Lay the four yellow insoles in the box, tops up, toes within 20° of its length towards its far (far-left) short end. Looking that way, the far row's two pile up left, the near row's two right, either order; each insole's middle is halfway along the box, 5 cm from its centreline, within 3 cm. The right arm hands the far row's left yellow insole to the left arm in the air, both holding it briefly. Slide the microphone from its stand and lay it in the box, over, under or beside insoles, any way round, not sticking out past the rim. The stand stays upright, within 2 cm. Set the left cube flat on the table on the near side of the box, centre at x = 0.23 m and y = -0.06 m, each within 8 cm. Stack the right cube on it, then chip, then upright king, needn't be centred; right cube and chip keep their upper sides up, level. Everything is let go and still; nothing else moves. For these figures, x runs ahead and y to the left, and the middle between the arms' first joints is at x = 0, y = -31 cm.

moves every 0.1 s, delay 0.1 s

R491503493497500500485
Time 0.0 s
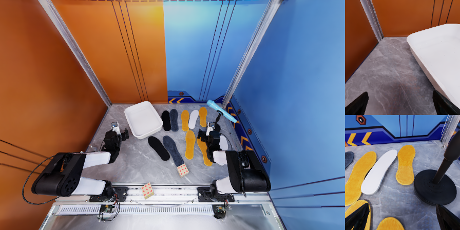C550 R562678364509540591599502490091 L400672363473532591596514524092

R481506485494501500485
R471509477490502501491
R470510472488504501500
R475513471487506501500
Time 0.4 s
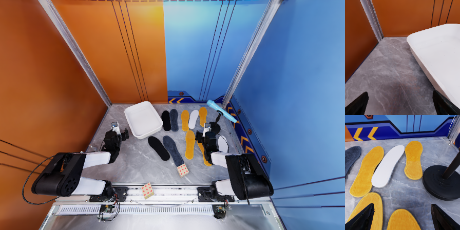C550 R551679360505545589600502493077 L400672363473532591596514524092

R479518469486507500500
R480519468485508499500
R481516470486508499500
R489509479490508499500
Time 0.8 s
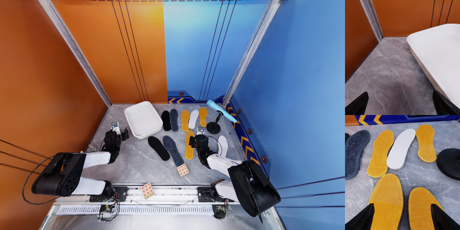C550 R541685350505557582600500493077 L400672363473532591596514524092

R493503485493509500500
R494500488495508500500
R491498489496507500500
R492497491496506500500
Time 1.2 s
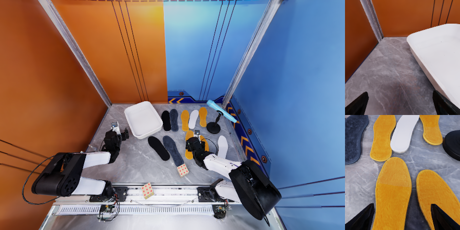C550 R536687344508564576600499490077 L400672363473532591596514524092

R495496494497506500500
R497496495498505500500
R497497495498504499500
R497498495498504499500
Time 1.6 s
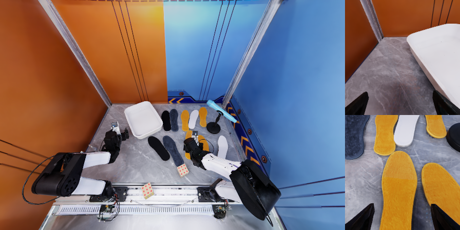C550 R534688342509566574599500488077 L400672363473532591596514524092

R496497496499504499500
R496497497499504499500
R499497499499503499500
R501496501500503499500
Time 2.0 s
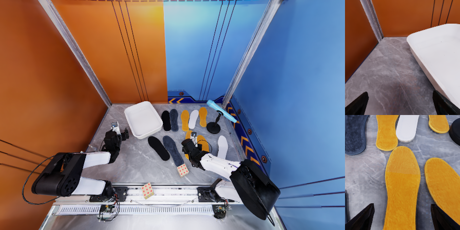C550 R532688340509568573599500488077 L400672363473532591596514524092

R502495502501503499500
R502495503501503499500
R502495503501503499500
R502495503501502498500
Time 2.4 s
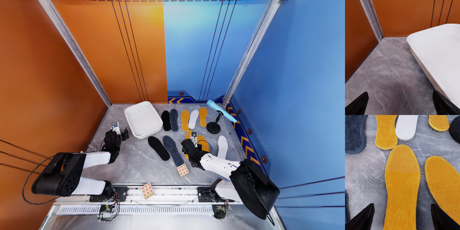C550 R532688340510569572599500486077 L400672363473532591596514524092

R501495502
R501498501
hold
hold
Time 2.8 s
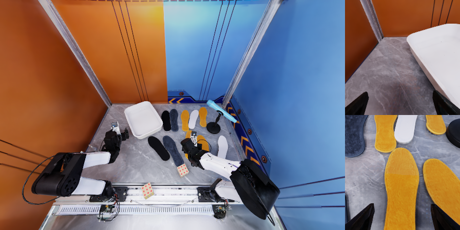C550 R532687341512568572599498485077 L400672363473532591596514524092

hold
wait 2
R498502500500500501492
R498505500500500501492
R497506501500499501495
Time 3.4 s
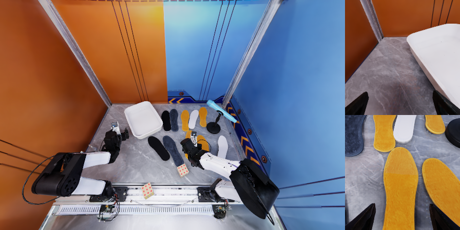C550 R532688340513568572599498485069 L400672363473532591596514524092

R497506502
R496507502
R496506501
R497508500
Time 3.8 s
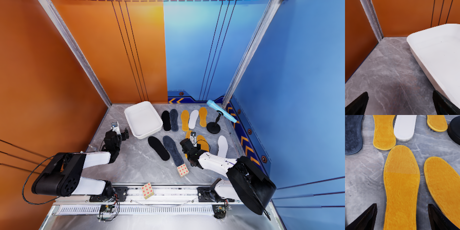C550 R532690341512569572599497485069 L400672363473532591596514524092

R497509499
R498509499
R500510498
R502511497
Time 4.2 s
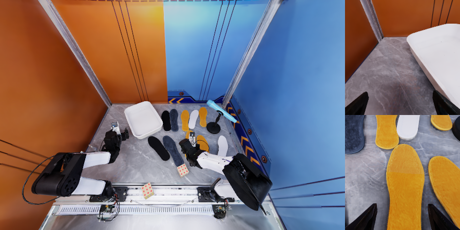C550 R530691342511568572599498486069 L400672363473532591596514524092

R503512497
R503514496
R502513497
R502512497
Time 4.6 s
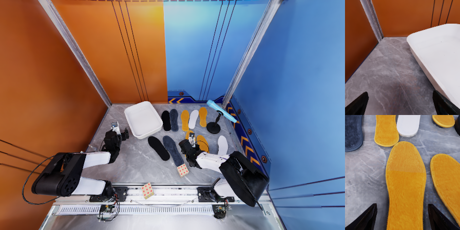C550 R530694342512568572599498486069 L400672363473532591596514524092

R502512497
R503512497
R503512496
R503512496
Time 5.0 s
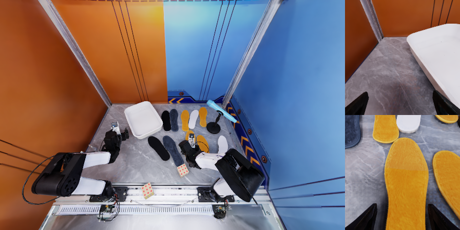C550 R530696342512568572599498486069 L400672363473532591596514524092

R503512497
R503512497
R500500500
R500500500
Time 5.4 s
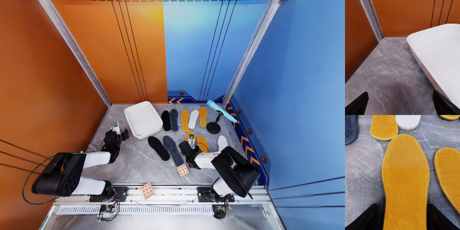C550 R530698342512568573599499485069 L400672363473532591596514524092

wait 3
R501501499
R500502499
R500502499500500500493
R499502499500500500493
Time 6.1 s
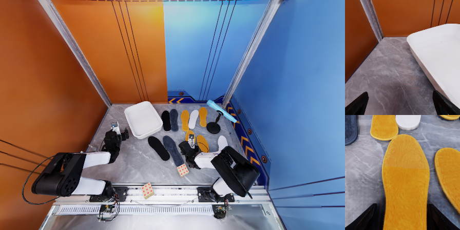C550 R530698342512568573599498485067 L400672363473532591596514524092

R500502499500500500486
R500502499500500500486
R500502499500500500486
R501502499500500500493
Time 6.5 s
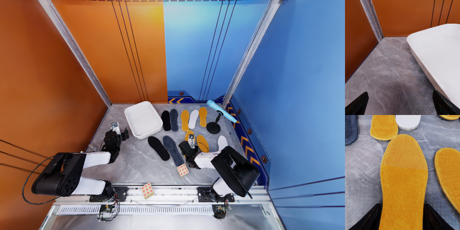C550 R530698342512568573599498485059 L400672363473532591596514524092

R500502499500500500493
R501502499500500500493
R501502499
R498489501 L506501492497503501500
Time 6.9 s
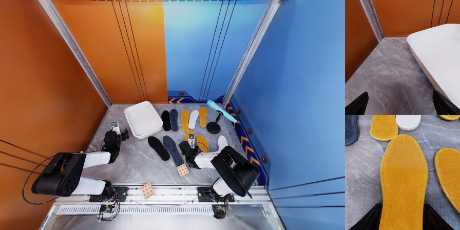C550 R530698342512567573599499485059 L400672363473532591596514524092

R495476502 L512501483493506502500
R485468509499496500490 L517502474490508503500
R475462518500494500490 L522503470487510504500
R471467520500492500490 L522510469484511505500
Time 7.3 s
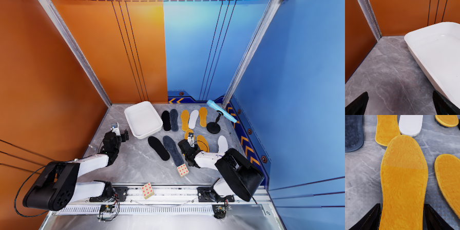C550 R527691345510567574599500486059 L403669357477535591597516518092

R469473517498490498490 L521517466482511506500
R469478516497489497490 L520520464480511507500
R468479517496489497490 L520521463480511507500
R467478518497489498490 L520520463480510507500
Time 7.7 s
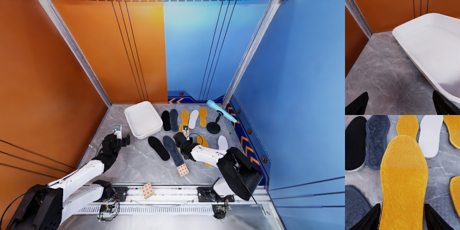C550 R518683352505566575600500493059 L410669350485544589598521506092

R466477519497488498490 L519518464481510507500
R466478519497488498490 L518514465481510507500
R464480519497488498490 L517508466483509506500
R463481519498488498490 L517504467484509506500
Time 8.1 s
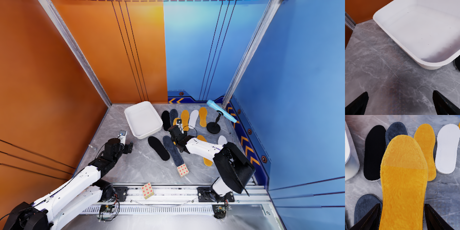C550 R506675360497567575600500504059 L419674338495559581596526487092

R462483519498488498490 L516504467485508506500
R462486520498488498490 L513505466485507506500
R461488522498488498490 L512504466485506507500
R460490522498488498490 L512502467486506506500
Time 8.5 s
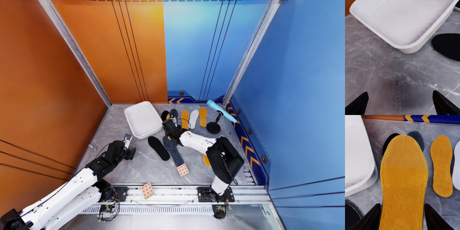C550 R494671368491567574599499513059 L426675328502570572592527471092

R460493522498488499490 L512501467486505506500
R459495522498488499490 L511501467486505506500
R460496521499488499490 L510501467487505507500
R459497522499488499490 L509501468487505507500
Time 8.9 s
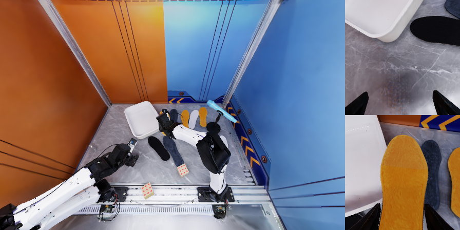C550 R482671376484568572598499522059 L434676318507579561586526456092

R459496521499488499490 L509501468487504507500
R458496522499488499490 L509501469487504507500
R459496521499488499490 L511500469487505506500
R459497521498487499490 L511500468487505506500
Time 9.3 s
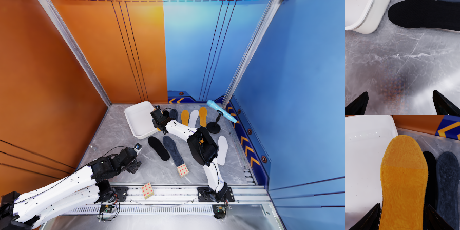C550 R469670385478567571595499531059 L439677309507587550580525445092

R460499520498487499490 L512500468487505505500
R460502520498487499490 L513500467487506505500
R461506518498487498490 L513500467486506505500
R462509517497487498490 L513500467486506505500
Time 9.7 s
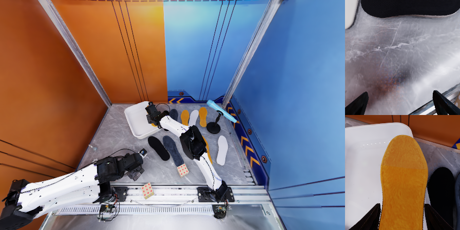C550 R456670394470566569592500540059 L446677299508592538572521434092

R471523511497489497490 L515500465485507506500
R481535506497490497490 L517500462484508506500
R491537499496492496490 L513499467486506506500
R492535502497494498490 L513499467486506506500
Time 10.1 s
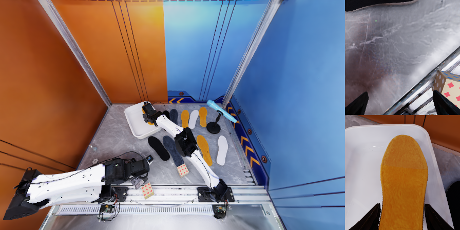C550 R449680398467569565588499547059 L453678289507597524564514424092

R492527505500496500490 L511499468487506506500
R491519507501497502490 L511499469487507506500
R490507507503497503490 L505499478491504505500
R491504507503497503490 L503498481492503504500
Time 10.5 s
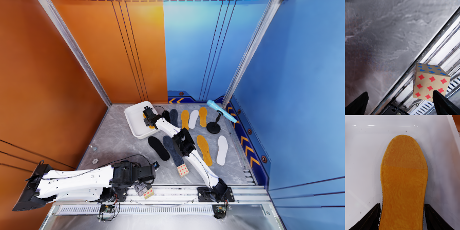C550 R449691398468572562587498548059 L459678281505599512557507418092

R491501508503497504490 L502498483493503504500
R491502508503498503490 L503497483493503505500
R492503507502498503490 L503498485494503505500
R493502506502498503490 L501498487494502505500
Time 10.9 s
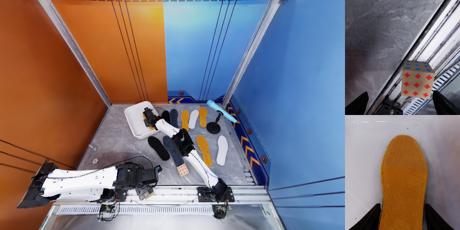C550 R448694399467571562587498549059 L461679276504600506553503415092

R494501506502498503490 L499498488495502504500
R493500505502498503490 L499497489495502504500
R493501505502498502490 L499497489496503504500
R494502505502498502490 L499497490496502505500
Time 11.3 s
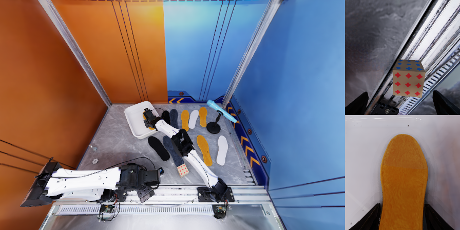C550 R447696399467570563587498549059 L463679274504600502551500414092

R494499505502498502490 L497498493497502504500
R496499503501498502490 L495497495498501504500
R496498503501498502490 L494497497499501504500
R496498502 L494497498499501504500
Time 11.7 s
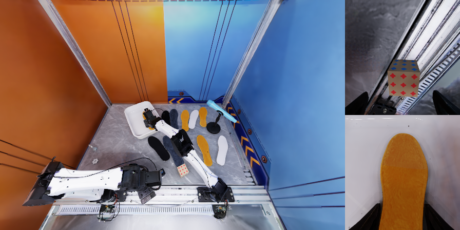C550 R447696400466570563587498549059 L464679273503600500550499414092

R496498502 L494497498499501504500
R496498502 L494497498499500504500
R496498502 L495498498500500503500
R497498502 L496499499
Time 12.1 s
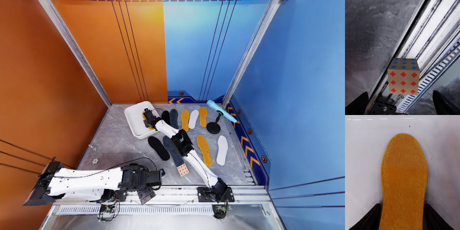C550 R446696400465569563587499549059 L463678272501600500550499414092

R498498501 L497500499
R500498501
R500498501
R501498501
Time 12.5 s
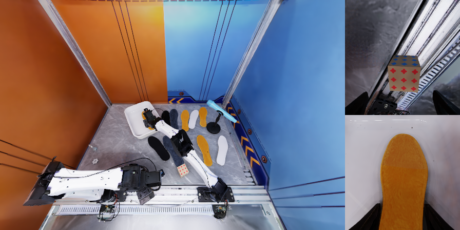C550 R445696400464569563586499551059 L462678272499600499550500413092

R501498501
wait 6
R501499501500500500514 L501512498494500500500
R501499501500500500512 L500523496489500501500
R501499501500500500509 L500532495489501501500
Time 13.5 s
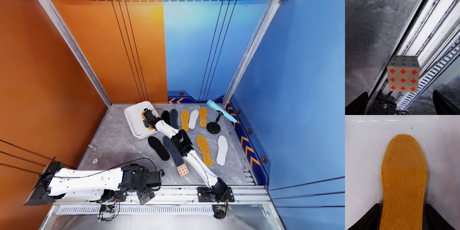C550 R445696400464569563586499551070 L463680271500600496550497414092

L497536495491501501500
R500486498 L499534495495502499500
R500472495502500501500 L502532496497501498500
R502459492501500501506 L503523499498501497500
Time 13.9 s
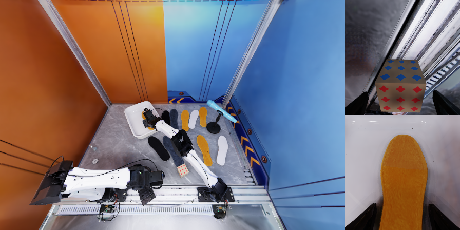C550 R445696400464569563586499551070 L461690270497599490551493414092

R504446488501500500506 L502514499
R503440488 L502506500
R512442483501502500500 L499504500500501499495
R521450478499503499500 L497504500500501500495
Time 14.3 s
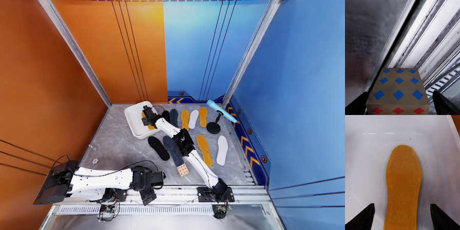C550 R446683399463567564586500551076 L463692269499599489551491414090

R529459474497504497500 L496504500500501501490
R521469481498503499500 L496503500500501501490
R526476481498504499500 L497502500500501500490
R533483479498505499500 L498501500500501500490
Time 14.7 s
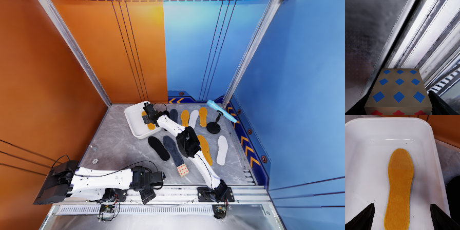C550 R453673393465569563587499550076 L462693269499599489550491414077

R541485475498506499500 L499500500500501500490
R530480485501506501500 L500499501500500500490
R529475487503506503500 L501499501500500500490
R530477485503506504500 L501499501500500500490
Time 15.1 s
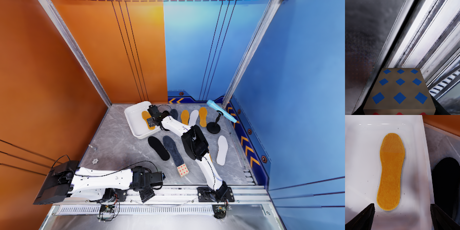C550 R463673386469572562589498546076 L462694269498599489550491414061

R539485477501506502500 L501499501500500500490
R530485484501505502500 L501499500500500500490
R529484485502505502500 L501499501500499500490
R531485483502505503500 L501499501500499500495
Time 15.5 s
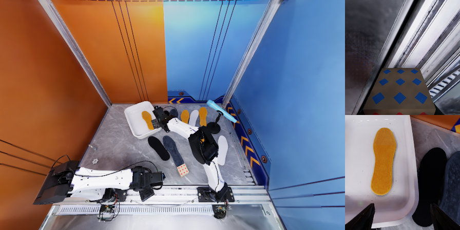C550 R473671381471573562590499543076 L462694269498599489549491413055

R539490476501506501500 L501499500500499500495
R530488483501505502500 L501499500500500500495
R529487484502505502500 L501499500500500500505
R532489482502505502500
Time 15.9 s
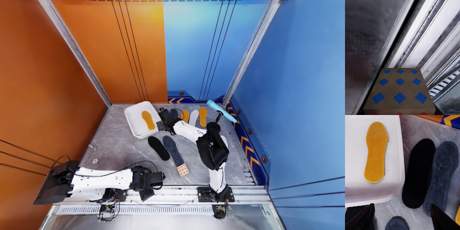C550 R483670375473573563592499540076 L462694269498599489549491414055

R540493474500506501500
R531492481500505501500
R530491482501505501500
R532494480501505501500
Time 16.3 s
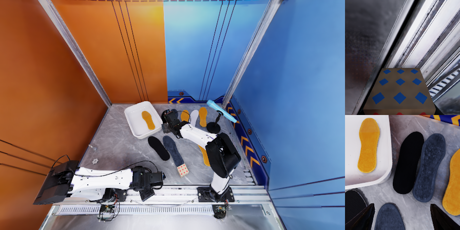C550 R492669369475573564593499537076 L462693269499599489549491414055

R541499473499505500500
R532497480500504500500
R530496481500504501500 L497492502
R531500477499504501500 L496485505
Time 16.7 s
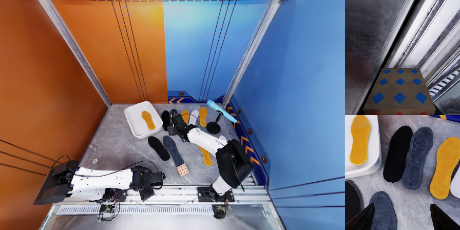C550 R502669364478574564594499533076 L462693269498599489550491414055

R538506471498504500500 L495478507
R529504477499503500500 L495481505
R527506478499502500500 L488482512501500499500
R529510477498502500500 L479484520501499500500
